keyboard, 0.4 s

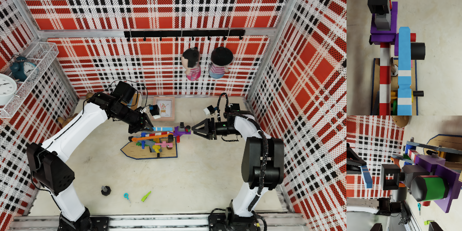R 96 673 473, -96 27 9, 28 94 18, 40. L -100 633 458, 63 77 7, 5 5 -100, 11. Camera 879, 0 77 64, 100 1 0

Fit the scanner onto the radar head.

L> d4 f8 w15 l2 x11
